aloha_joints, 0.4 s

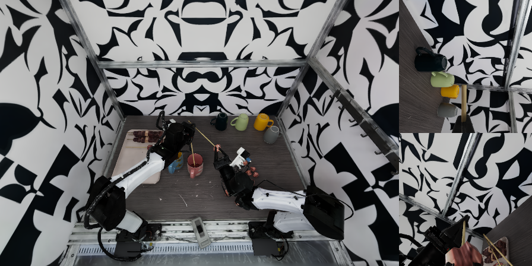R joints 59 74 28 59 41 55, 276 -54 282, 94 30 17, 28 -38 -88, 17. L joints -33 86 64 9 -8 -86, 417 53 281, 86 -43 -25, 18 -20 96, 3. Camera -128 41 909, 62 -2 -78, -2 -100 1
[-0.579, 1.506, 1.115, 0.156, -0.131, -1.497, 0.03, 1.038, 1.300, 0.488, 1.033, 0.716, 0.952, 0.18]

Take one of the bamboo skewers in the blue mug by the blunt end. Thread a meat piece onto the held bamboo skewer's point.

[-0.601, 1.506, 1.115, 0.156, -0.134, -1.498, 0.00, 1.038, 1.300, 0.488, 1.033, 0.716, 0.952, 0.15]
